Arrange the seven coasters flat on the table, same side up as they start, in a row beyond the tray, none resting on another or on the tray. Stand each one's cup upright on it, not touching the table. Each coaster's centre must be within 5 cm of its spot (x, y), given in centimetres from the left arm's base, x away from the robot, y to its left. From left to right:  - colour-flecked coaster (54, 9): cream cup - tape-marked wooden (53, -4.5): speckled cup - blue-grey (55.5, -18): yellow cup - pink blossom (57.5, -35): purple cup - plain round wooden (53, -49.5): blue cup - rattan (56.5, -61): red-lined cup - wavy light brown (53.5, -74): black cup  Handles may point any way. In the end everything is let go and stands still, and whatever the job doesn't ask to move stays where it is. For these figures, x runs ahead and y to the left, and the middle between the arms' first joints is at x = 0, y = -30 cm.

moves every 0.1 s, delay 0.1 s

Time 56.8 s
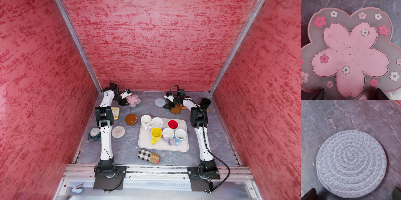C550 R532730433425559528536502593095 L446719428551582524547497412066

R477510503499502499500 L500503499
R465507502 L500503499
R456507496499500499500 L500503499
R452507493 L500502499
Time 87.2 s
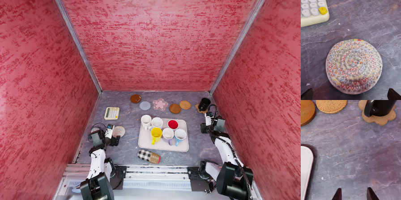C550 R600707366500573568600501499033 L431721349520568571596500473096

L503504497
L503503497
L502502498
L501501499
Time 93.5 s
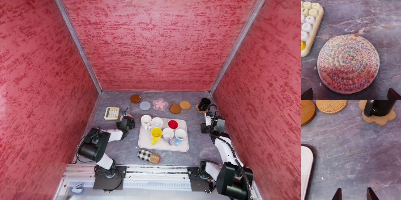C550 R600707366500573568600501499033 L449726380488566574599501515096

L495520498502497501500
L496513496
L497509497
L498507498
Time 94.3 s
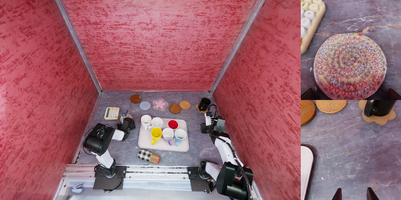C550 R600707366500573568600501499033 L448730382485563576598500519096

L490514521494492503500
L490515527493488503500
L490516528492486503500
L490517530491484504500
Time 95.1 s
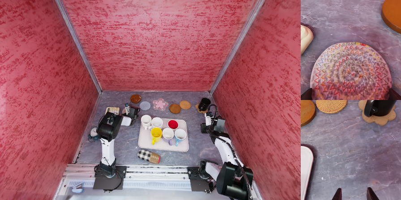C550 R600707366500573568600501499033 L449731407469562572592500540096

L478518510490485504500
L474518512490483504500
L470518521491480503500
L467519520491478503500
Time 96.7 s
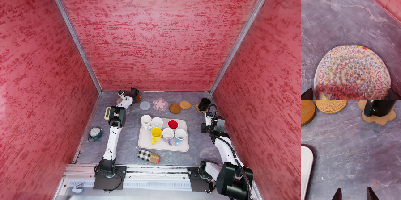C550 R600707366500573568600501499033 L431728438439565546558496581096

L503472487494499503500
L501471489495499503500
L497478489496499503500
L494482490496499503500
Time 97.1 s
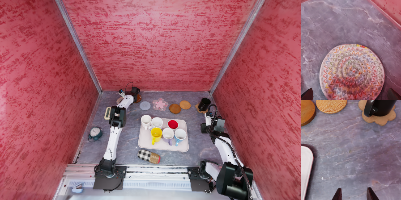C550 R600707366500573568600501499033 L434724437439566544558498582096

L494486491497499502500
L494487492497499502500
L494487492498499502500
L494486493498499502500
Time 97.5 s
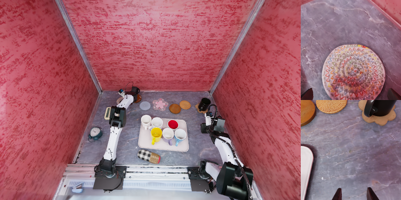C550 R600707366500573568600501499033 L433723436439566544558500582096

L495487494
L496492495
L497498497
L498503498
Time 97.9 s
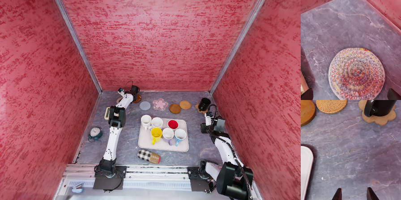C550 R600707366500573568600501499033 L433719435438566543557501582096

L500504499
L500503500
L500503500
L500503500
L501503500
L500503500
L500503500
L500503500
L500503500
L500503500
L500503500
L500503500
L500503500
L500502501
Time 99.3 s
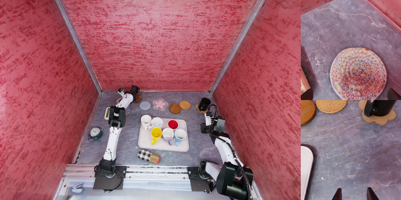C550 R600707366500573568600501499033 L433719434438566542557501582096

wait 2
L500501502500503500500
L500502503500506500500
L499501505499513499500
L499492510501520498500
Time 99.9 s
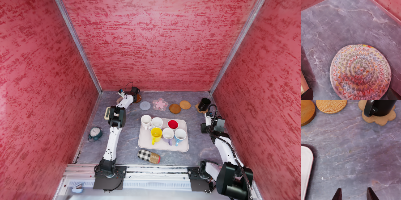C550 R600707366500573568600501499033 L432724433438566542559505580096

L499480518504525496500
L498474525506528495500
L500475528507530495500
L503481527505531495500
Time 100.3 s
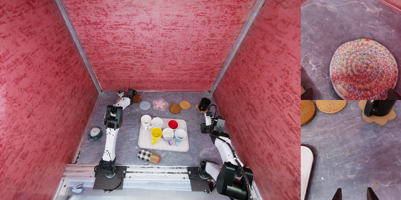C550 R600707366500573568600501499033 L430725433448569550574507567096

L506485525504532496500
L507484524504533496500
L507483523504534496500
L506479522505534496500
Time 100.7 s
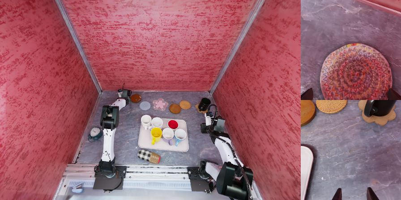C550 R600707366500573568600501499033 L429727437465572560589506545096

L506478522505534496500
L508478520505534496500
L509479519505535497500
L510478520505535497500
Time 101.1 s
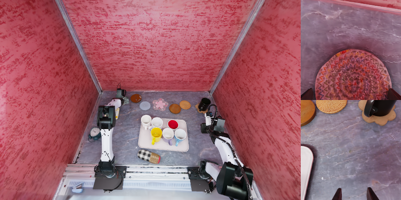C550 R600707366500573568600501499033 L428728440485575565598503519096

L510477519507527497500
L509479518506526497500
L509490514503528497500
L509495512502526497500
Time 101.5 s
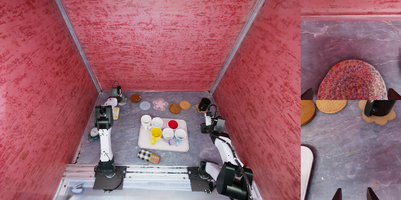C550 R600707366500573568600501499033 L428723444502573568600501496096

L507501509501522497500
L508506503499516497500
L510507501499512497500
L510503502500508497500
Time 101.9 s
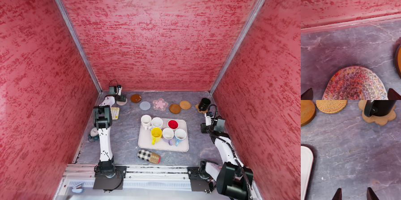C550 R600707366500573568600501499033 L428722446512573567598501481096

L507501503501506497500
L506500504501505497500
L506500504502505497500
L505500504502504497500
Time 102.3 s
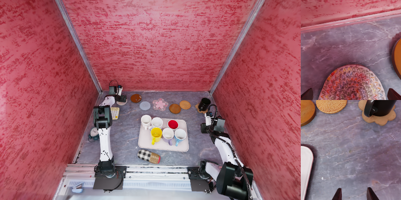C550 R600707366500573568600501499033 L429722446515573566597500477096

L503501503501503498500
L501500503
L499498503
L498497501
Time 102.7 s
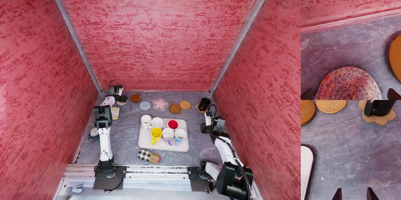C550 R600707366500573568600501499033 L430723447519573566597498474096

L498497501
L499498501
L499498501
L500498501
L500498501
L500498501
L500498501
L500498501
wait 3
L501499506
L503500512501502500500
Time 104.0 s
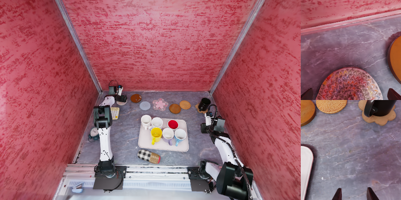C550 R600707366500573568600501499033 L430722447519572567597498474096

L507504523500504500493
L511514528497506500493
L512529518495506499495
L511541504492505499500
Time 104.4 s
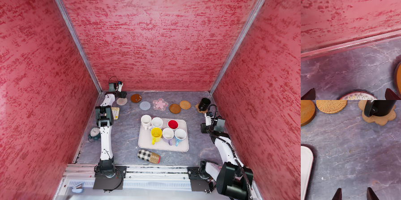C550 R600707366500573568600501499033 L429718459519566572596502473089

L511547491490504498500
L510541491493504499500
L510531490495503499500
L510526489497503499500
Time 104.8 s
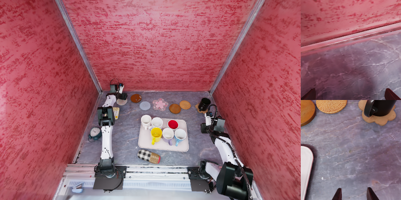C550 R600707366500573568600501499033 L429728459520570568596501471089

L509520491497503499500
L509511494498502499500
L507511491496502499500
L507511491496502499500
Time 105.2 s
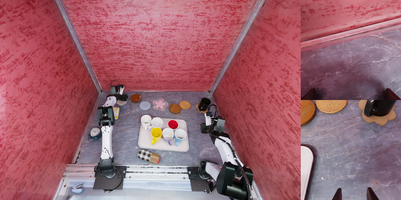C550 R600707366500573568600501499033 L430731459521569569595500470089

L507505488498503499500
L506499484500505499500
L501501475498507499500
L496503471497509499500
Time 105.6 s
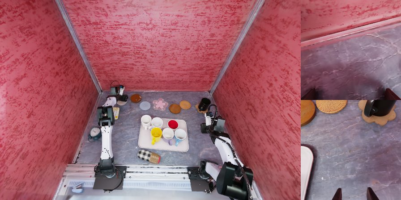C550 R600707366500573568600501499033 L431731457524568570595500468089

L489504469496510500500
L480506468496509500500
L476506470496507500500
L475506471496505500500
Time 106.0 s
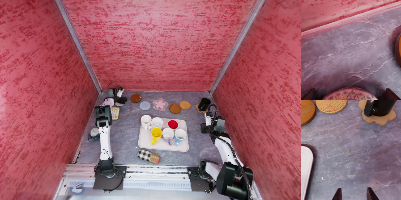C550 R600707366500573568600501499033 L429731450530568567591500459089

L478507474495503500500
L481507476495502500500
L483508477495501501500
L484510478494500501500
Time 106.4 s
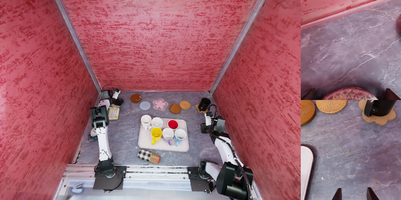C550 R600707366500573568600501499033 L422731446532567567590500457089

L488510482494499501500
L492511485494499501500
L496505491493499501500
L497500496493499501500
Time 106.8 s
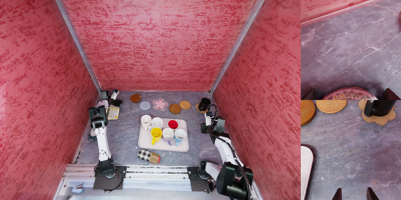C550 R600707366500573568600501499033 L419731444533567567590500456089

L499485501494499501500
L501472507495499500500
L503474505495499500500
L503482500494499499500
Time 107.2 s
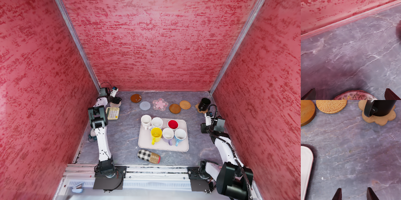C550 R600707366500573568600501499033 L418722447531568567590502457089

L503501492492499499500
L504511490492499498500
L504512492493499498500
L503510494495499499500
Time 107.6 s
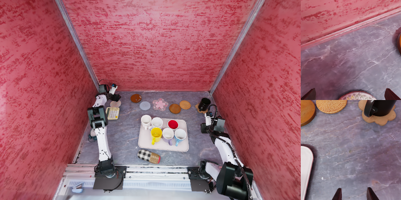C550 R600707366500573568600501499033 L418717448531569566590501457089

L503509495495499499500
L503508496496499499500
L503507496496499499500
L503505498
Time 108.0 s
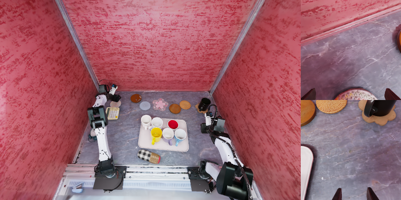C550 R600707366500573568600501499033 L418719446530570564591500458089

L502504499
L501502500
hold
L499499502
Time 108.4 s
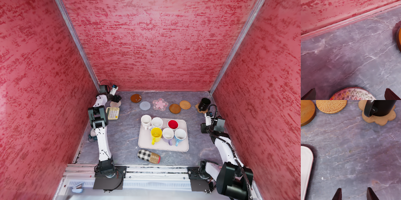C550 R600707366500573568600501499033 L419720446531572562591498458089

L499498502
L499498501
hold
hold
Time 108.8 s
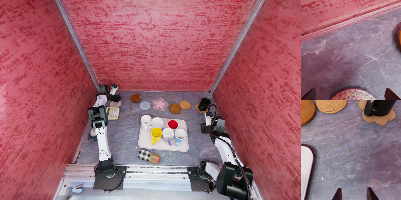C550 R600707366500573568600501499032 L418720446530572563591498458089

L506499501501500500500
L512498502502499500500
L526497505503497499500
L538495507505495499500
L537488508506494499500
L537477511510493499500
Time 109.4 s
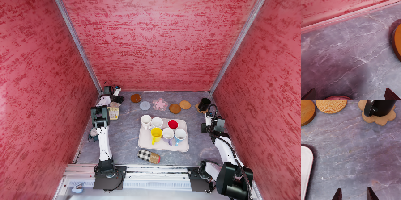C550 R600707366500573568600501499032 L427726446530573561592495460089

L534466515513491500500
L531462516514490500500
L532464517514490500505
L535468516513490499505
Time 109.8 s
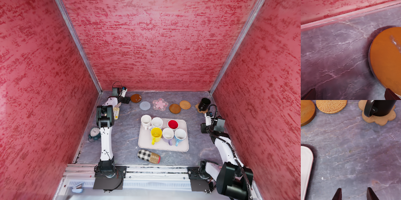C550 R600707366500573568600501499032 L441727448527571565594496465089

L534472515512490499500
L529475513512491499500
L522477512511491499500
L515482510509492499500
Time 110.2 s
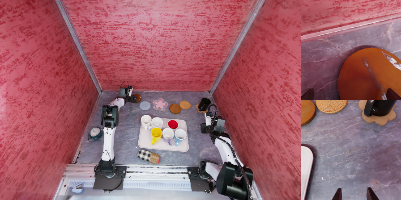C550 R600707366500573568600501499032 L454725451524566571595498470093

L510484509508493499500
L508487507507494500500
L507490506506495500500
L504492505505496500500
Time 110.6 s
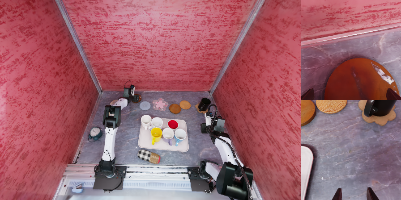C550 R600707366500573568600501499032 L459723452520563575597499475093

L504494504505497500500
L504496504504497500500
L505497504504497500500
L507499504504497500500
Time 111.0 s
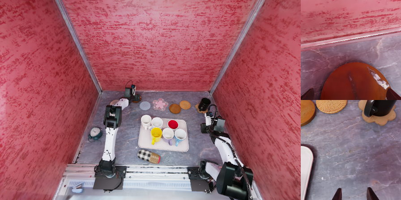C550 R600707366500573568600501499032 L461722453519561577597499477093

L506500504503498500500
L503500503503498500500
L500499503503498500500
L498496504503498500500
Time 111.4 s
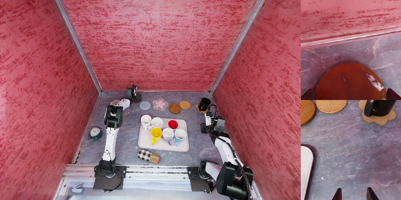C550 R600707366500573568600501499032 L463723453518561577598499478093

L499496504503499500500
L499497503503499501500
L499497503
L500499502
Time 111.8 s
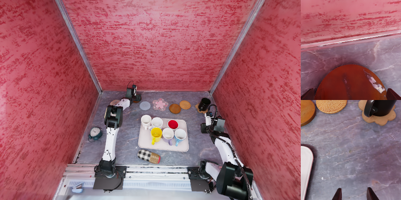C550 R600707366500573568600501499032 L463722454517560578598499479093

hold
L501502499
L501503498
L500503498
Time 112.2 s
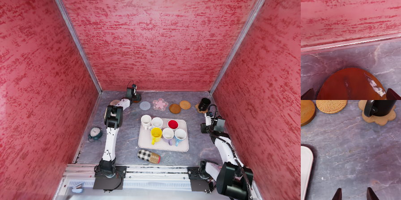C550 R600707366500573568600501499032 L463721455517558580598500480093

L500504498
L500503498
L499503499
L499502499
hold
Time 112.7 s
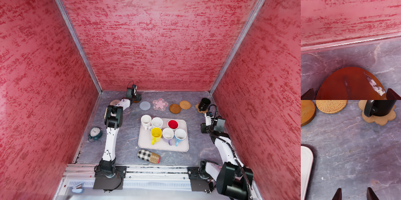C550 R600707366500573568600501499032 L463722454517559579598500480093

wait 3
L501501506
L502502512
L504502526
L507499536
L506504531
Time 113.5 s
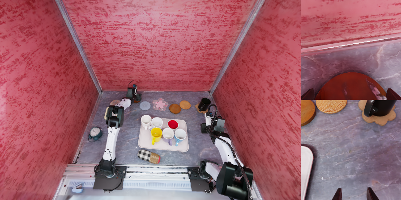C550 R600707366500573568600501499032 L463724459516559579598500480093

L504514518
L502523503496501500500
L501525498496501500500
L501517496
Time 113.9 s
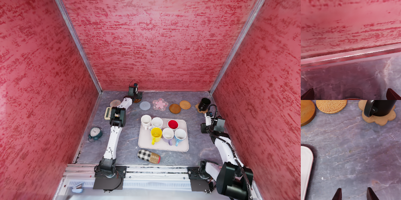C550 R600707366500573568600501499032 L465729466517558580598500480093

L499516494
L499516494
L498515493496500501500
L498516491494500501500
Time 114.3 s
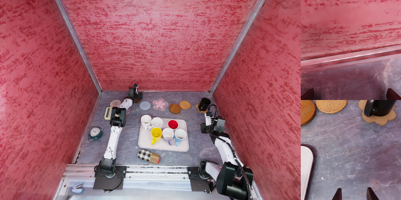C550 R600707366500573568600501499032 L465729467518554582598500479093

L498516491493500501500
L496507487496500501500
L495499483498501500500
L489500470495501501500
